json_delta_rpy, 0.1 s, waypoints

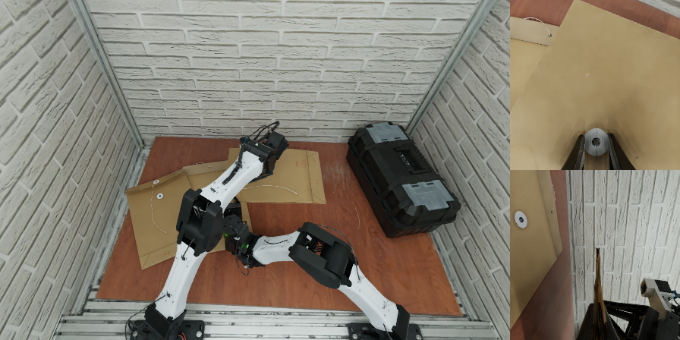R 394 154 120, 99 15 -2, 1 2 100, 4. L 477 84 134, 49 24 -84, 43 -90 -1, 23. Camera -120 70 889, 63 0 -78, 1 -100 1

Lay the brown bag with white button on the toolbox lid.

{"right": {"position": {"x": -0.6, "y": 2.2, "z": 1.9}, "rotation": {"roll": -0.2, "pitch": -0.2, "yaw": 0.0}, "grip": 0.00}, "left": {"position": {"x": -0.9, "y": 1.9, "z": -1.1}, "rotation": {"roll": 0.4, "pitch": 0.3, "yaw": -0.2}, "grip": 0.00}}
